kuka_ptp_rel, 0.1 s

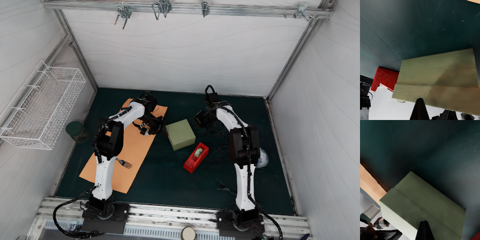R joints 15 128 103 -50 -31 55, 449 -85 82, 7 56 -83, -57 -66 -49, 0. L joints -17 128 102 -62 39 -104, 384 72 83, -17 -60 -78, 99 -10 -14, 0. Camera -130 -40 977, 57 4 -82, 7 -100 0

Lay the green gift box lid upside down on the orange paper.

R: PTP_REL {A1 -0.06, A2 -0.02, A3 0.01, A4 -0.02, A5 -0.02, A6 -0.07}
